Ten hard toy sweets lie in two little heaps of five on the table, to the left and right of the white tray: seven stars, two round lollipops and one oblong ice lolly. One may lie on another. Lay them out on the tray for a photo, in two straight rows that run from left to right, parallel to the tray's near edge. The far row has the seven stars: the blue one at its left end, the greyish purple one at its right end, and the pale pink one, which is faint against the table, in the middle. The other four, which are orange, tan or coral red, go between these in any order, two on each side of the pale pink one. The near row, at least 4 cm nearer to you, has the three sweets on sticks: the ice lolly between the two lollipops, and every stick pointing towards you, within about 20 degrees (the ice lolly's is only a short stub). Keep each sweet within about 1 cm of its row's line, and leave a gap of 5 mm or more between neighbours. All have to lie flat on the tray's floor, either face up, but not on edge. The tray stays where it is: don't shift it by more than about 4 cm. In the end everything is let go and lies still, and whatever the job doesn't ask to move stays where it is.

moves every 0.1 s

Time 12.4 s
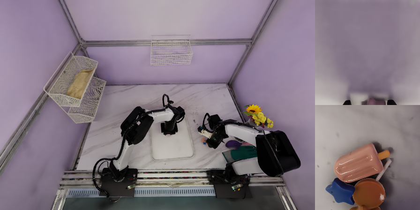C552 R578715332500600500573500569021 L510715352496600497600505505029

R501501499500500500494 L510498500501500497500
R501501499500500500494 L509498500
R501501499500500500494 L508498500
R501501499499500499495 L506498500
R501501499499500499495 L503498500
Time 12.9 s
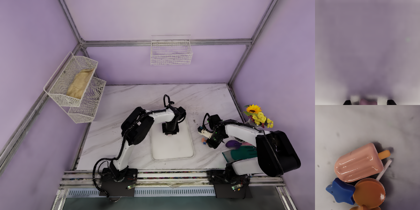C552 R578715332500600500573500569018 L513715352498600499600502505029

R501501499499500500507 L500498500
L499498500
L499498500
L499498500
L499498500
L499498500
L499498500
L499498500
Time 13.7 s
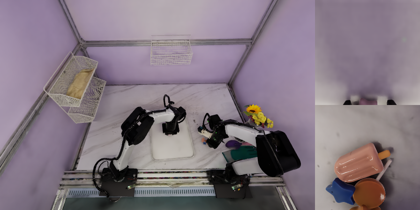C552 R578715332500600500573500569018 L513715352499600498600501505029

L499498501
L499498501
L499498501
hold
hold
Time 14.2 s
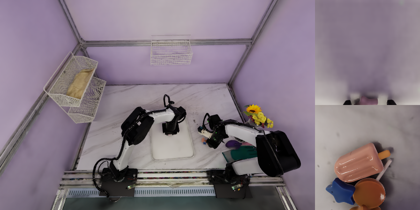C552 R578715332500600500573500569018 L513715351499600498600501505029

hold
hold
R500488499 L500484501
R500475499 L500468501
R498468501 L498461501501494500500
R495464506 L494461500501489500500
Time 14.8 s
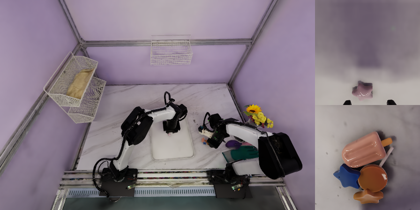C552 R578711331501600498573501569018 L514709352498600498600502507029

R482469512 L479471501500484500500
R472475513 L467479504501481500500
R462481517 L456487509501481499500
R459485520 L450493510501482500500
R459487521501503500500 L452496511501484499500
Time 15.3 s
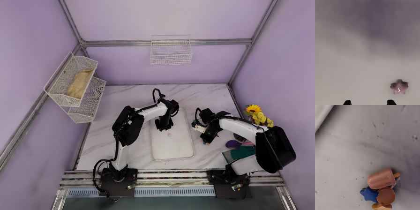C552 R567705337501600498570501571018 L501704354497600496596504528029

R470488516502504500500 L469495509503490498500
R470489517502504501500 L470495509503491498500
R467490518502504501500 L468495510504490498500
R458490522502503501500 L459497512503488498500
R467490518503502501500 L467496510503491498500
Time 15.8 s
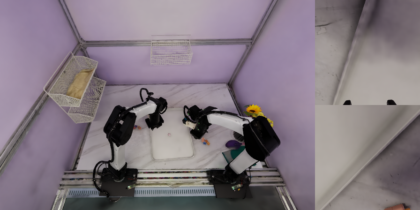C552 R553705343502600497571501571018 L486705358497600495590505543029

R468491517502503501500 L468496510504492498500
R468492517502503501500 L468497509504492498500
R461492521502502501500 L462498509504491498500
R469492516502502502500 L468497510504493499500
R475492513502502501500 L472497509504493499500
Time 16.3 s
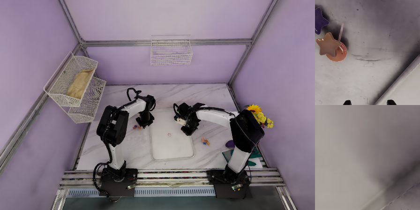C552 R542705348501600498572500570018 L474706362499600495583504556029

R480493510 L477498507504494499500
R479493511 L477498506503494499500
R480494510 L476497506503494499500
R484493509 L481497505503496499500
R488492507 L488497503503498499500
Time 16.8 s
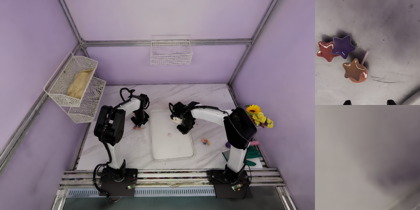C552 R536706351502600498572500569018 L466706365499600495578504563029

R489493507 L490497501503497499500
R489494507 L490497502503496499500
R488495507 L489497502503494500500
R488495507 L488497502503493500500
R487494507 L489497502503492500500
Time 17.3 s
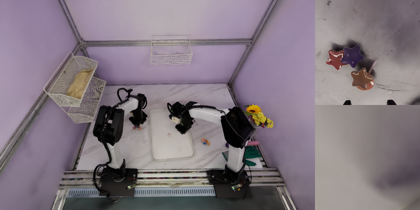C552 R534707352502600498572500569018 L463707365499600495574504567029

R488493507 L490497501503493500500
R490493506 L492497501503495500500
R493492505 L494497500503497500500
R494492505 L496497500503498500500
R494492505 L496497499503498500500
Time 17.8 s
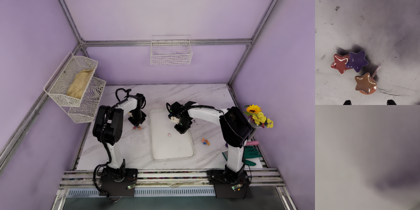C552 R533707352502600498573500569018 L462707366500600495572504570029

R494492505 L496496500503498500500
R494493504 L496496499503498500500
R497496502 L496496501503499500500
L497497501
hold
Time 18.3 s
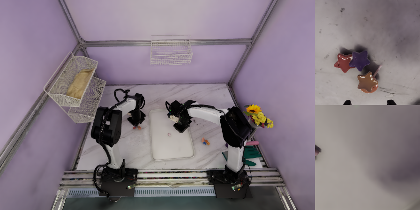C552 R532705353501600499573500569018 L461706366500600498571501571029

hold
hold
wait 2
R498507500 L500505499
R497513499 L499510499
R497516499 L499511499
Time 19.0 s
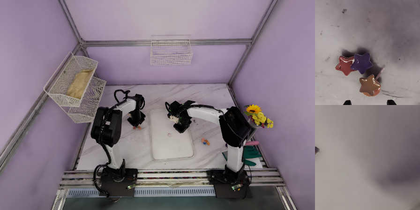C552 R532706353502600498573500569018 L461707365500600498570502571029

R498517498 L500512500
R499516499 L500512502
R499514499 L500513502
R499514500 L500514502
R500514499 L500515501
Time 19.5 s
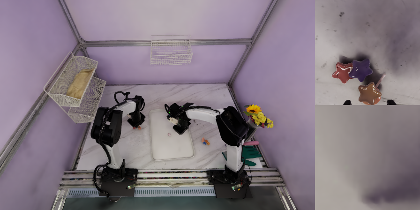C552 R531711353502600498573500569018 L461710366500600500570500571029

R500514499 L500516500
R500511499 L500515499
R500508499 L500513499
R500505499 L500510499
R501505498 L500509498
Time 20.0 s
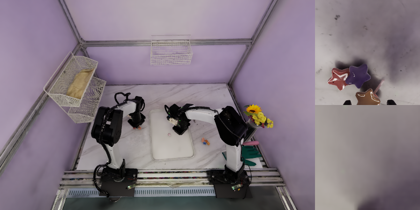C552 R531713353501600499573500569018 L461711366500600501570499571029

R501505498 L500509498497500500500
R501505498 L500509497497500500500
R501503498 L500508498
L500505498
hold
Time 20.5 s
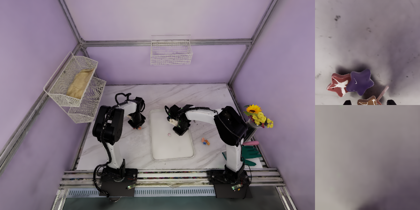C552 R532714353502600499573500569018 L460714366500600498570501571029

R499500500500500501514 L500500500499500500495
R499500500500500501509 L501500500499500500495
L501500500499500500494
L501499500500500500494
L501498501500500500494
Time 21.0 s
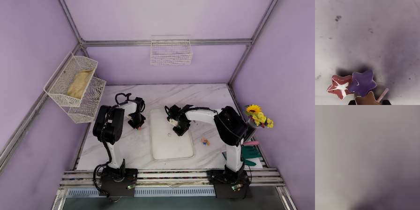C552 R531714353501600499573500569028 L460714365500600498570502571021

L501498501500500500494
L501498501500500500495
L501498501500500500495
L501498501500500500507
hold
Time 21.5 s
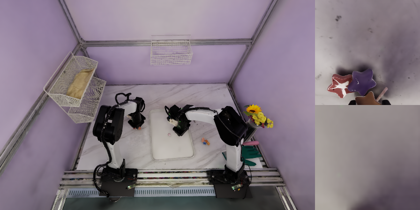C552 R531714353501600499573500569028 L460714365500600498570502571020

hold
hold
hold
R500484500 L500486500
R500469500 L500472500
R501462501 L502467499
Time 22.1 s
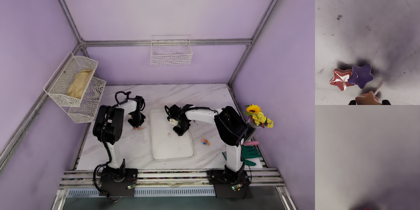C552 R531712353502600498573500569028 L460711366499600497570503571020

R502458501501502501500 L504467497
R517468494 L516475489
R532479487500503500500 L528482485
R543489481499503499500 L539489481
R547493482499503499500 L541492483
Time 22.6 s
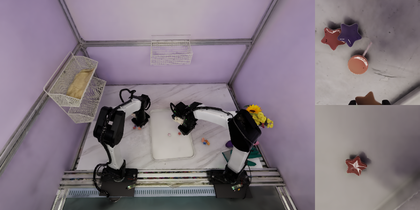C552 R540703348501600499575500566028 L469705362498600495572504569020

R543495485 L540493485503497499500
R531496491 L530493490503496498500
R530497492502500501510 L530494490503496498500
R532498491502500501510 L533495491503496498500
R539499488501500501506 L539496490503496498500
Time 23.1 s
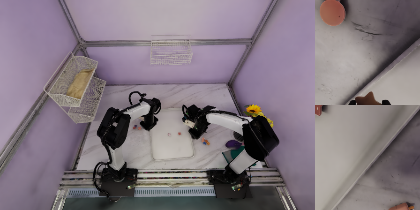C552 R555703342502600498577500563037 L482705356498600497572504570020

R528497492 L532497492502497498500
R526497494502499501500 L527501493501497499500
R525499493 L523504493500496499500
R528500490501499500500 L524504493500497499500
R521499494 L520502494
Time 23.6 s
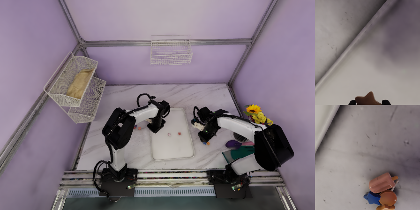C552 R567704337501600499579500562037 L493705353498600497571503570020

R516499496501499501495 L516502496
R514500497501499500495 L512502498
R515500496501500500495 L511503498
R512499497 L511503498
R511499498 L510502498
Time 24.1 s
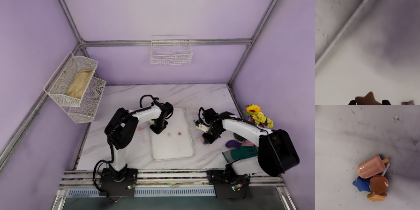C552 R572704335501600498579500561031 L496706351498600497570503571020

R507498500 L508501499
R507499499 L507501500
R508500499501500500500 L506500501
R510500498 L505500501
R508500499 L505501500
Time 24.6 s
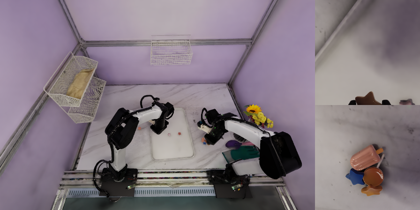C552 R575705334501600498580500560031 L496706351498600498570503571020

R505499501 L505501500
R503499501 L504501500
R502498502 L503501499
R502498502
R502498502
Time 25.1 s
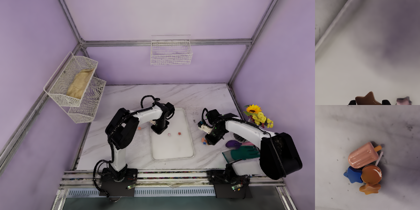C552 R575705333501600498580500560031 L498706351500600498570502571020

R502498502
R501498501
hold
hold
hold
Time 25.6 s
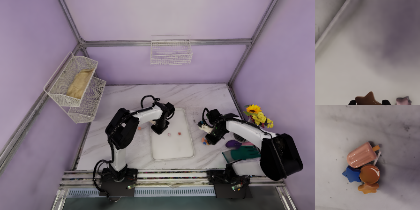C552 R576705334501600499580500561031 L498706351500600498570502571020

hold
R502506496499507500500
R504513492500514500500
R504518492500513500500
R502519496500510500500
R500520502501506501500
R499523505502504501500
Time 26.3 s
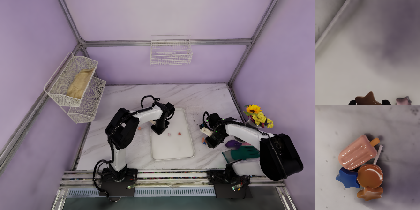C552 R577711331501600498585500553031 L498706351500600498570502571020

R499518504501503500500
R498510505
R496504509501503501500
R494502509
R494502509 L499507500
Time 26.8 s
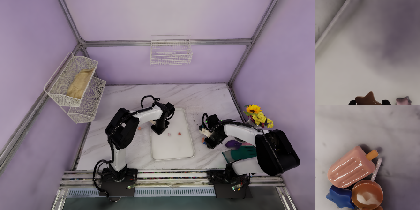C552 R577715332501600498585500552031 L498706351500600498570501571020

R493500510 L499512500
R494499509 L499514500
R495499507 L499514500
R496500505 L500512502
R496500504 L501511502
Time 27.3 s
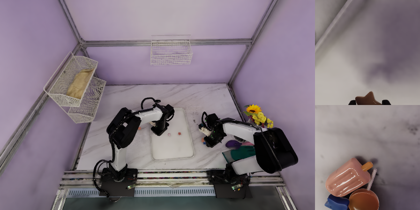C552 R576715333501600499586500551031 L497710351499600497570503571020

R496500504 L501511502
R496500504 L500511502
R497500503 L500510502
R497500502 L500507502
R498500501 L500505502
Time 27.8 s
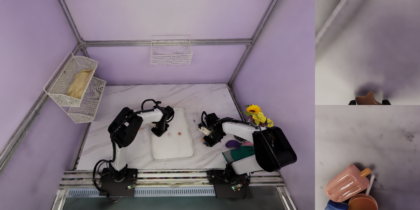C552 R576715334501600499587500550031 L498714351499600498570502571020

L500503501
L499502501
L498502500
L498502500
L498502500
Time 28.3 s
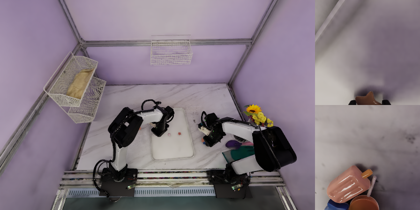C552 R576715334500600499587500550031 L498714351500600498570502572020

hold
hold
R500500500500499499495 L500500500500500500514
R500500500500499499495 L500500500500500500509
R500500500500500500494
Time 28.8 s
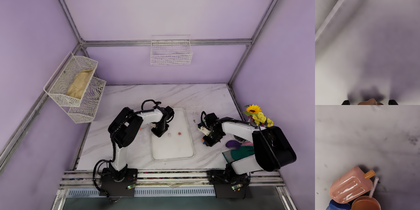C552 R575715334500600499586500550026 L498714351500600498570502572030

R501500500500500500494
R501500500500500499494
R501500499500500499494
R501500499500500500494
R501500500500500500494
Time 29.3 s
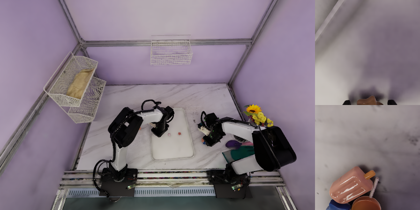C552 R575715334500600499586500550020 L498714351500600498570502572030

R501500500500500500495
R501487499500500500507 L500486500
R501474499 L500471500
R499468501501497500500 L498464501500506500500
R498469499500495499500 L498460503502512499500
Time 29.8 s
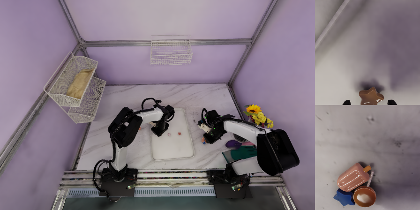C552 R574708337499600502586500551020 L497711351498600496571504570030

R487479497498492498500 L489466504502519499500
R475485498496490498500 L480473505502524499500
R465490503497490498500 L473480508501524499500
R462495506497493498500 L470485510502523499500
R462497507497495498500 L469489507501522499500
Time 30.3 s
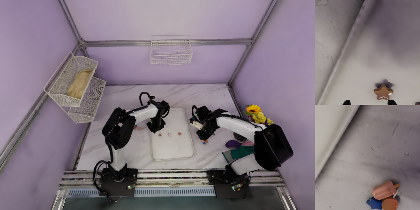C552 R561703340499600501578500563020 L490706353498600496586503551030

R475498504498498499500 L478490504501517499500
R474498506499499499500 L479489506502517499500
R471499506499498499500 L478489507503518499500
R462499509499496499500 L473490508503519498500
R472500507499497499500 L479490507503515498500
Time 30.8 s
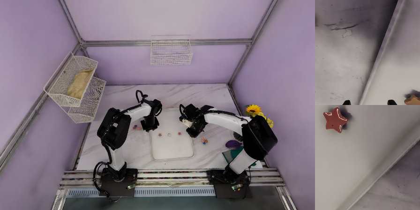C552 R547702344499600501574500568020 L480706355498600495594504533030

R474501506498498498500 L480490509503515498500
R471501506498497498500 L479490510504517498500
R462502509498495498500 L474491511504519498500
R473502505499497498500 L480490509504515498500
R475503505499497498500 L479490511505517498500
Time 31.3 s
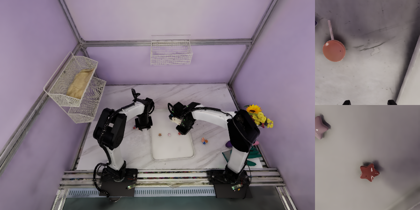C552 R534702349499600501569500572020 L471706357498600494599503516030

R473503505498496498500 L476491513505520498500
R472504506498495498500 L475492512505519498500
R475507505498493498500 L473492513505522498500
R484508501498493497500 L475492513505524498500
R490507500498494497500 L480491512505521498500
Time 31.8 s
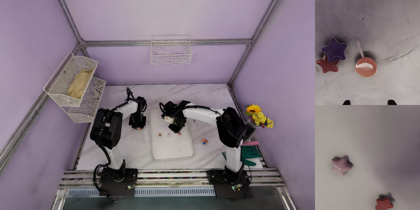C552 R523704353499600501565500576020 L461707359498600493600501495030

R496505498498495498500 L482491511505521499500
R501503497498497498500 L485492510505521499500
R502502497499498498500 L485492510505520499500
R502502497499498498500 L488492509505515499500
R502502497 L490492509505514499500
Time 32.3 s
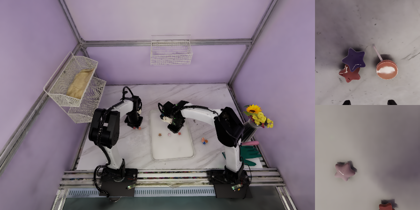C552 R522704353499600500563500577020 L456707361499600494596499474030

R502502497 L491493508505515499500
R502502497 L490493508505516499500
R501502498 L491493508504514500500
R501501499 L492494508504518500500
L492494508504522499500
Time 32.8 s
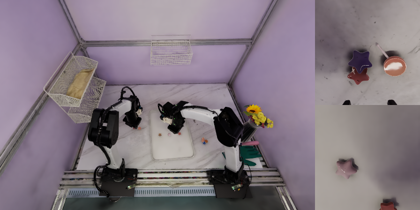C552 R522705352500600499562500579020 L453707362499600494590499456030

L493494508504518499500
L495494507504512500500
L497494507504506500500
L498494507504503500500
L498494506504502500500
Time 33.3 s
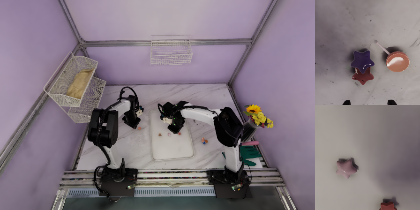C552 R522705352500600499562500579020 L452707362499600495584498445030

L499494506504501500500
L499494506504500500500
L499494505503499499500
L499495504503499499500
L499496503
